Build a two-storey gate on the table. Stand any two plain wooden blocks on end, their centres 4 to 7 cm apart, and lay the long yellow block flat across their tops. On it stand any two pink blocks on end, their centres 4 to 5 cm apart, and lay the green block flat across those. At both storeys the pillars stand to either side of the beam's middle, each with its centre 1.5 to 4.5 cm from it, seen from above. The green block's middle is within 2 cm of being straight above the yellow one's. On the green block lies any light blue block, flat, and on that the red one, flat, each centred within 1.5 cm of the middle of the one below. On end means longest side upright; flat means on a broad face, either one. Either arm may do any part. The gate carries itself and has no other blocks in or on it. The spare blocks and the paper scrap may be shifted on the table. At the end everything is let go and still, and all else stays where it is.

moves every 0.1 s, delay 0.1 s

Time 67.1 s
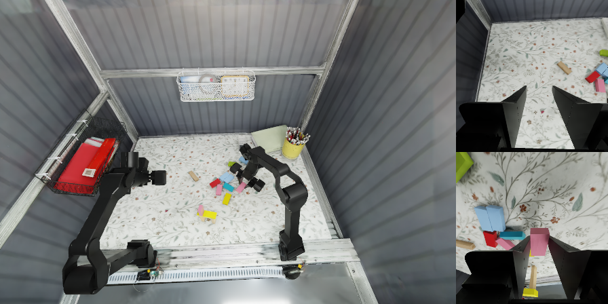C551 R513707361474596489579514441025 L407671355500582558600500500044

R492490492514486505500
R492490492514487505500
R491490492514487505500
R491489492514487504500
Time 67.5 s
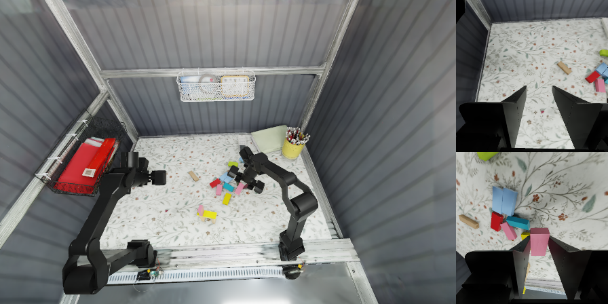C551 R510703358468595502587530461025 L407671355500582558600500500044

R491490491514487504500
R492490491514487504500
R492490491514487504500
R491489492514487504500
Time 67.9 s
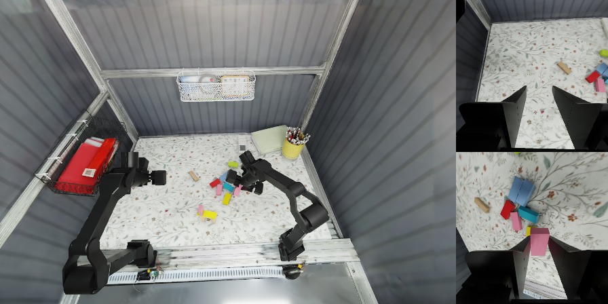C551 R507699354460591513589542484025 L407671355500582558600500500044

R491490491514487503500
R491490491515487503500
R491489491515487503500
R492490491515488503500
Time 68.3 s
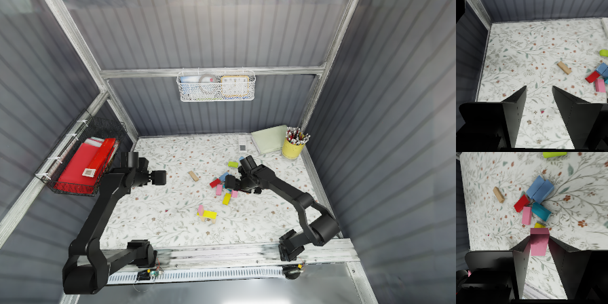C551 R503696351452585522588547509025 L407671355500582558600500500044

R492489491515488503500
R492490491515488503500
R491490491515488503500
R491490491515488503500
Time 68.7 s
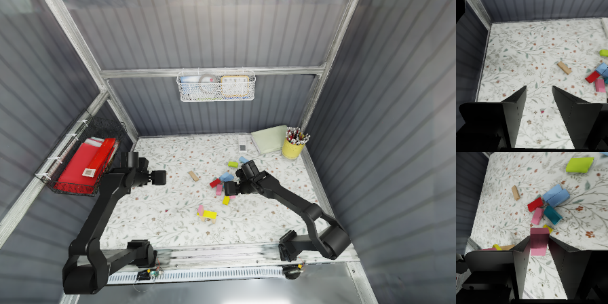C551 R500691347443577530581547534025 L407671355500582558600500500044

R491489490515489503500
R491489490516489503500
R491490491516489503500
R492490491516489503500
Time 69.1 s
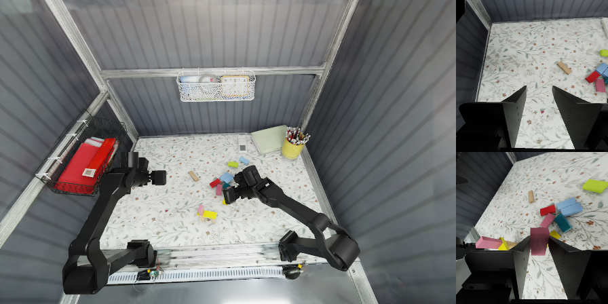C551 R496687343433565536570540558025 L407671355500582558600500500044

R492490490516490503500
R492489490517490503500
R491489490517490503500
R492489490517490503500
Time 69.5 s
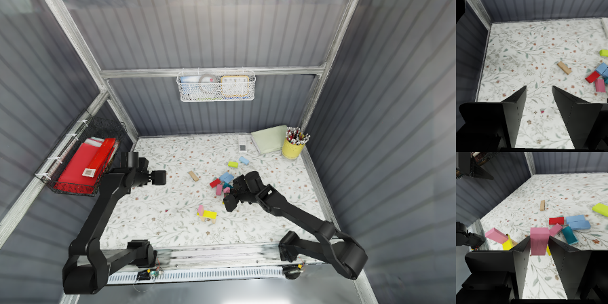C551 R493683340426555538560530574025 L407671355500582558600500500044

R492489491517491503500
R492490490517491503500
R491489490517491503500
R492489490517492503500
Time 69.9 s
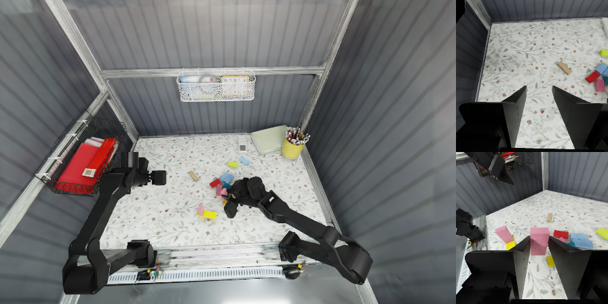C551 R489679337418541539548514586025 L407671355500582558600500500044

R492489490517492504500
R495494494510496502500
R498498498504499501500
hold
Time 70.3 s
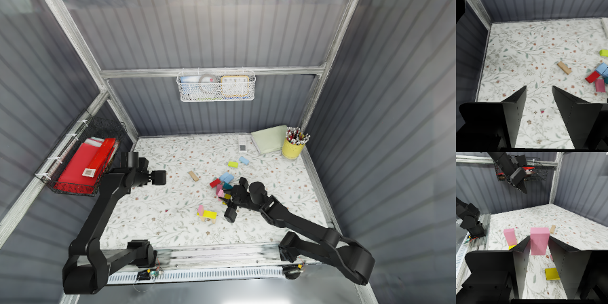C551 R487676334413531538540500592025 L407671355500582558600500500044

hold
hold
hold
R492506493500496500500
R473519475500488499500
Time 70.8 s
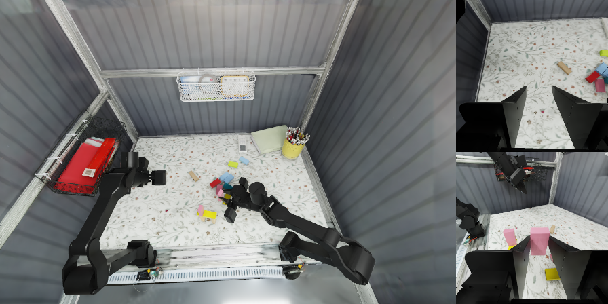C551 R486676333412531537539499592025 L407671355500582558600500500044

R461530458500481499500
R468527460500484499500
R486514481500493500500
R497504496
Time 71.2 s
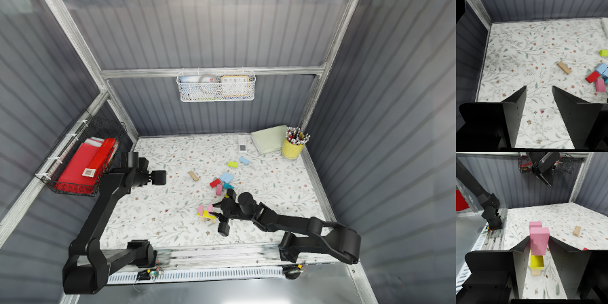C551 R475685320407531520520499598025 L407671355500582558600500500044

hold
hold
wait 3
R500501500
R501504500
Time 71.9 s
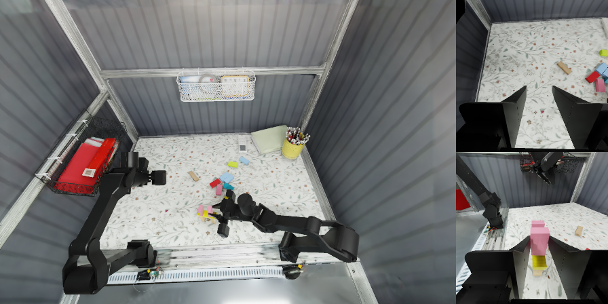C551 R475686319407531519520499598025 L407671355500582558600500500044

R501504500
R500503501500500499500
R500504501
R501503501
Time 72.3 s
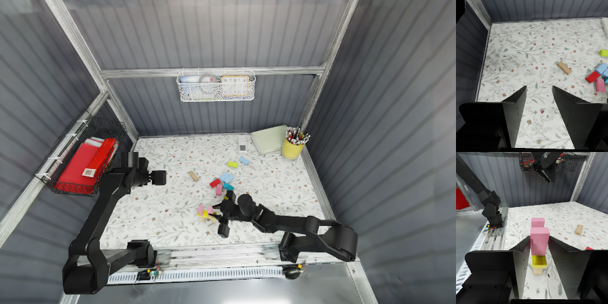C551 R475687320407532519520500598025 L407671355500582558600500500044

R500502500
R500502500
R500503500
R500503500
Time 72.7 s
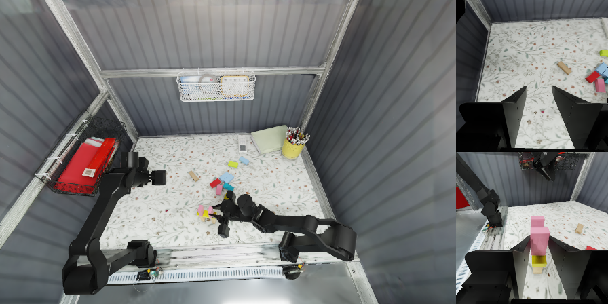C551 R475688320407532520520500598025 L407671355500582558600500500044

R500503500
hold
R500502500
R500503499
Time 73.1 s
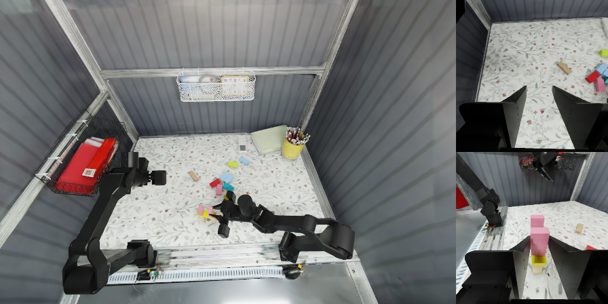C551 R475689320407532520520499598025 L407671355500582558600500500044

R500504500
R500500500
R500500500
hold
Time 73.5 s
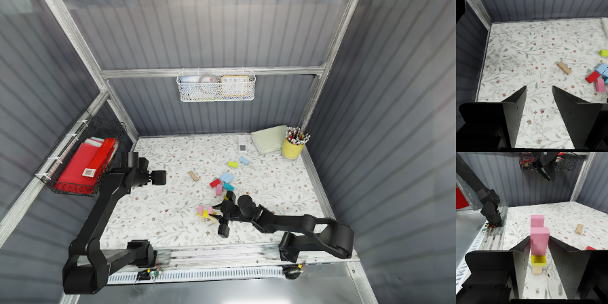C551 R475689320407531520520499598025 L407671355500582558600500500044

hold
hold
R500502500500500500519
R500501500500500500519
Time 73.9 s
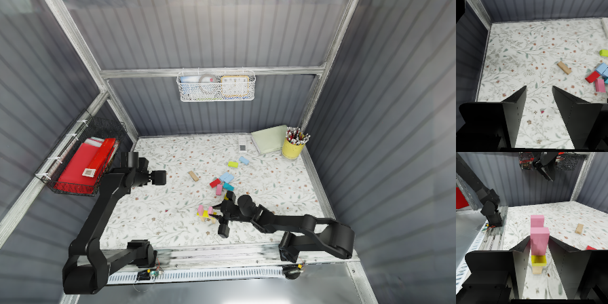C551 R475689320407531520520499598029 L407671355500582558600500500044

R500501499500500500512
R499498500
hold
hold
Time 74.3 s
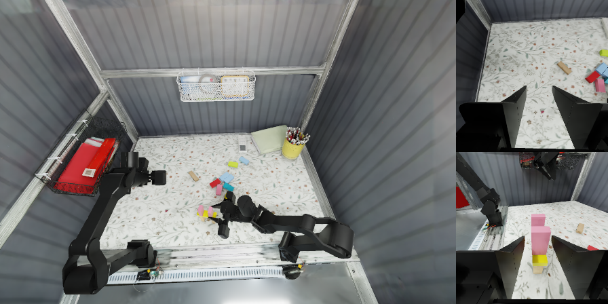C551 R475689319407531519520499598045 L407671355500582558600500500044

hold
R507494499
R513487497500501500500
R518482505501503494500
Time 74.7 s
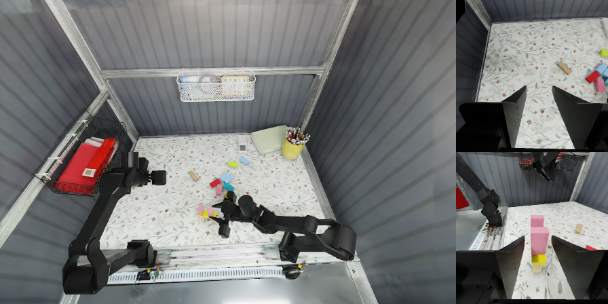C551 R477688320407531520521499598045 L407671355500582558600500500044

R520481511502504489500
R519480519502505486500
R517482520502504485500
R510488513501502491500
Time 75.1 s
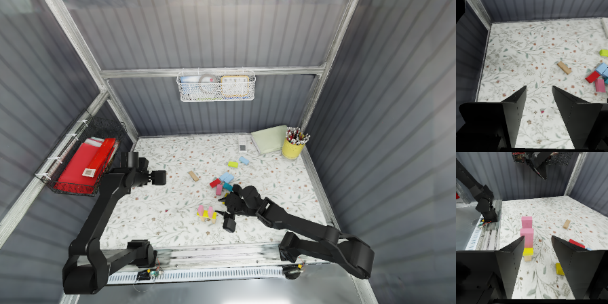C551 R484681325414545525525494597045 L407671355500582558600500500044

R503495505501501497500
hold
hold
hold
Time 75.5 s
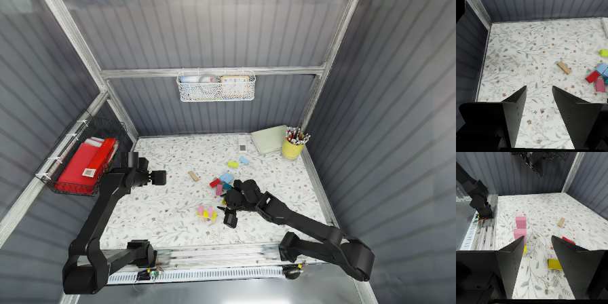C551 R485679327417549527526491596045 L407671355500582558600500500044

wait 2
R500500501
R499498505500500498500
R497497512500501496500
R496496519500501495500
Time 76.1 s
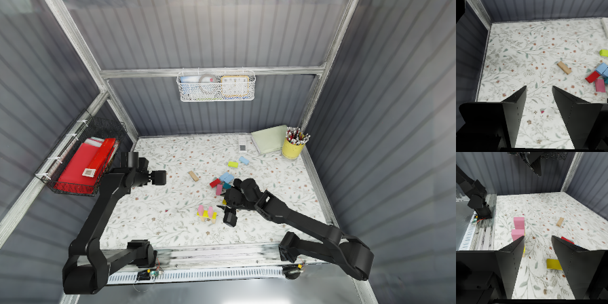C551 R485678329419551527526491596045 L407671355500582558600500500044

R495496525500502493500
R494496530500502492500
R494497535500502491500
R495500541499502489500
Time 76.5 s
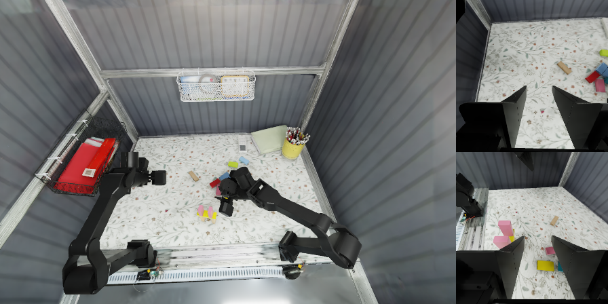C551 R482677339424558529527488595045 L407671355500582558600500500044

R497502545498502488500
R499504547498502489500
R501508550497501489500
R504513552497501488500
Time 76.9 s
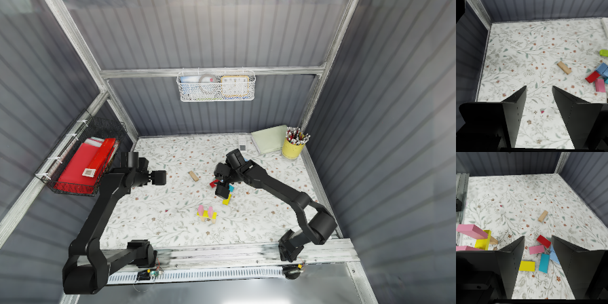C551 R481678357435570529528486595045 L407671355500582558600500500044

R508516553496501488500
R512520551495501488500
R514523549495500489500
R518525546495500490500
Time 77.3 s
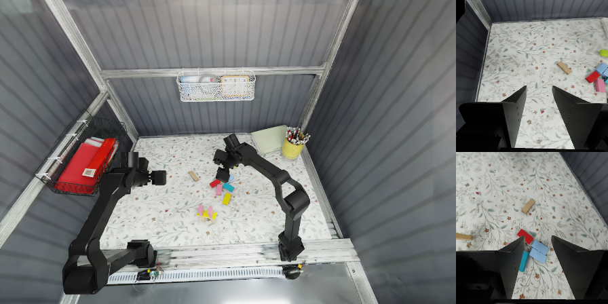C551 R485686381449582524526488596045 L407671355500582558600500500044

R520528542494500491500
R522529538493499492500
R522528533494499493500
R522527527495499494500
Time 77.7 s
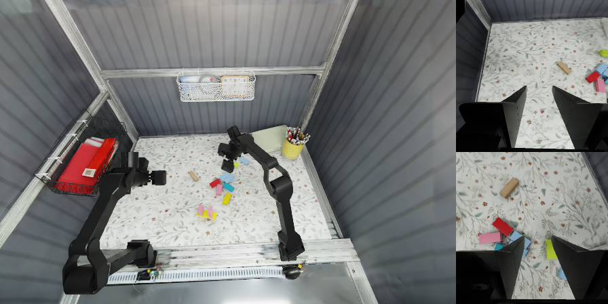C551 R493698396458589516524493597045 L407671355500582558600500500044

R522526522495500495500
R519522518495499496500
R516518514496499497500
R512514509497499498500
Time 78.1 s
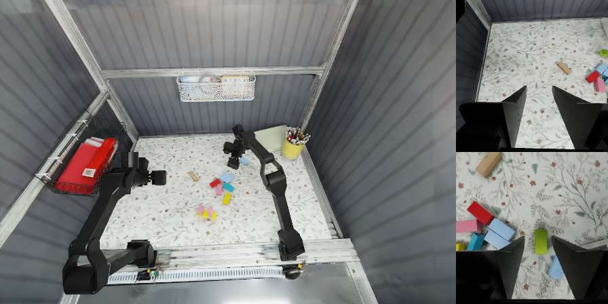C551 R501707404463592510523498597045 L407671355500582558600500500044

R507508505
R503503502
hold
hold
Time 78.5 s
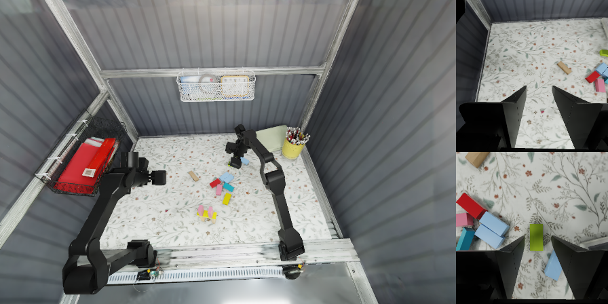C551 R502709405464593509522500597045 L407671355500582558600500500044

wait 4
R500506500
R500512500
R500510500
R501511501
R501512501
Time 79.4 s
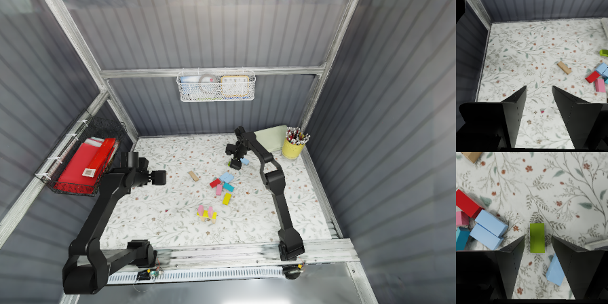C551 R502713405464593509522500598045 L407671355500582558600500500044

R500510500
R500508500
R501508501
R500508500
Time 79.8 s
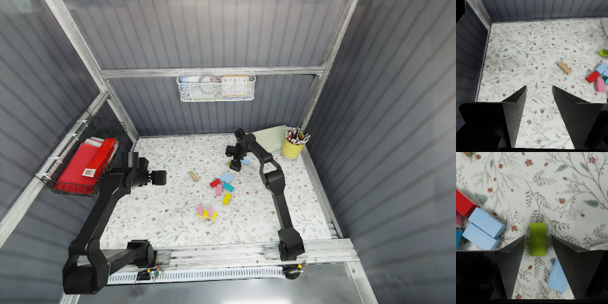C551 R502716405464593509522499598045 L407671355500582558600500500044

R500508500
R500506500
R500504500
R501502500500501500475
